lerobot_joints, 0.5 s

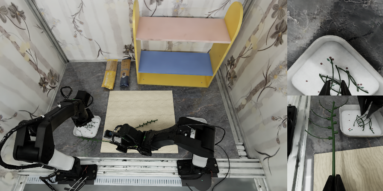R joints 70 101 43 23 -7 -6, 132 125 62, 15 80 -57, 98 -18 1, 4. L joints -8 89 50 -47 -7 -43, 265 290 33, 9 13 -99, 55 -83 -5, 16. Camera -123 -50 894, 54 0 -84, -4 -100 -3
{"right_j1.pos": 69.7, "right_j2.pos": 100.9, "right_j3.pos": 43.3, "right_j4.pos": 22.9, "right_j5.pos": -7.4, "right_j6.pos": -5.9, "right_grip.pos": 4, "left_j1.pos": -7.7, "left_j2.pos": 89.1, "left_j3.pos": 50.3, "left_j4.pos": -46.6, "left_j5.pos": -7.0, "left_j6.pos": -42.6, "left_grip.pos": 17}

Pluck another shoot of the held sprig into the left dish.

{"right_j1.pos": 69.7, "right_j2.pos": 100.9, "right_j3.pos": 43.3, "right_j4.pos": 22.9, "right_j5.pos": -7.4, "right_j6.pos": -5.9, "right_grip.pos": 0, "left_j1.pos": -8.6, "left_j2.pos": 61.6, "left_j3.pos": 44.3, "left_j4.pos": -57.7, "left_j5.pos": -8.4, "left_j6.pos": -50.7, "left_grip.pos": 18}
